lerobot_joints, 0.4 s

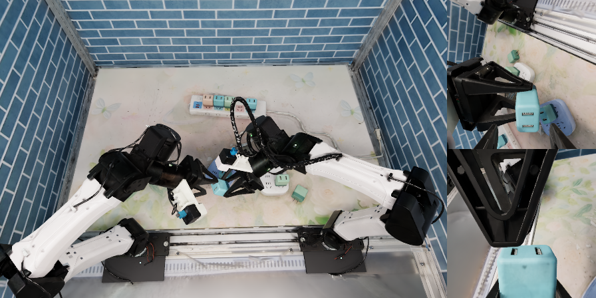R joints 49 79 59 -34 -52 -29, 115 26 201, -36 79 -50, 93 25 -28, 40. L joints -44 54 59 -57 34 103, 105 75 248, -1 -76 -65, -35 62 -71, 47. Camera -131 50 901, 46 -3 -89, -3 -100 1
{"right_j1.pos": 49.0, "right_j2.pos": 79.0, "right_j3.pos": 58.6, "right_j4.pos": -34.1, "right_j5.pos": -51.6, "right_j6.pos": -29.5, "right_grip.pos": 43, "left_j1.pos": -43.6, "left_j2.pos": 53.6, "left_j3.pos": 59.2, "left_j4.pos": -56.7, "left_j5.pos": 33.9, "left_j6.pos": 103.3, "left_grip.pos": 50}

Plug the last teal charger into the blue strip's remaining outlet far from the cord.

{"right_j1.pos": 49.0, "right_j2.pos": 79.0, "right_j3.pos": 58.6, "right_j4.pos": -34.1, "right_j5.pos": -51.6, "right_j6.pos": -29.5, "right_grip.pos": 0, "left_j1.pos": -46.9, "left_j2.pos": 55.7, "left_j3.pos": 55.2, "left_j4.pos": -49.7, "left_j5.pos": 30.4, "left_j6.pos": 99.3, "left_grip.pos": 50}
